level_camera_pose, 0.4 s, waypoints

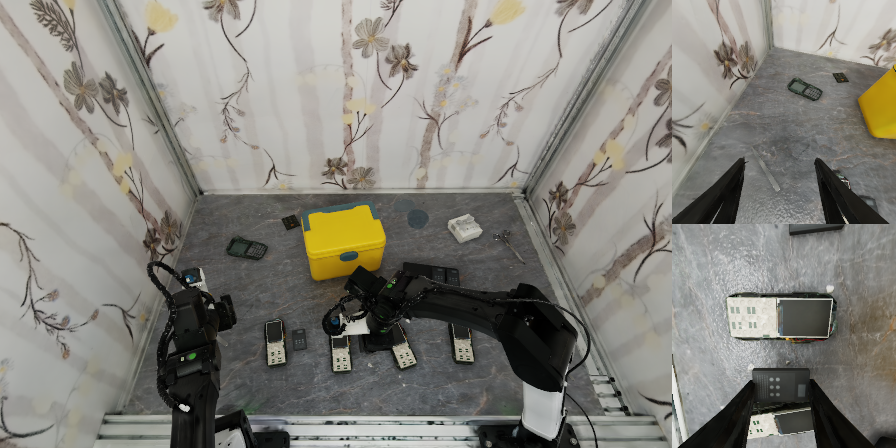R 64 850 326, -22 98 -4, -8 2 100, 53. L -303 741 372, -22 59 78, 96 0 27, 70. Camera 904, -1 78 63, 100 2 0
R516713331478598496492502600053 L424685343478559578596500527070

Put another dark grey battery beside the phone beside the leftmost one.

R515715331478597497492501600050 L424685343477558578596500528070
